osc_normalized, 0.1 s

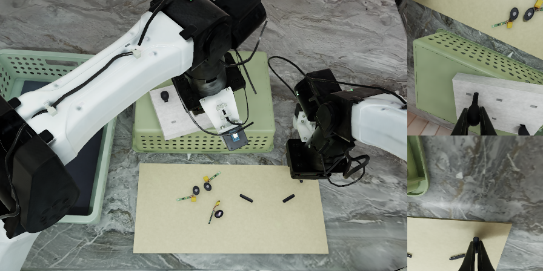R 251 -231 25, -4 3 -100, 3 -100 -3, 5. L 341 -49 143, 12 -18 -98, -35 91 -21, 14. Camera 4 9 712, 43 -6 -90, -3 -100 6

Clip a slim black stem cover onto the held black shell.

[-0.009, 0.022, 0.041, 0.025, 0.014, -0.071, 0.97, -0.032, -0.010, -0.012, -0.085, 0.021, 0.082, 1.00]
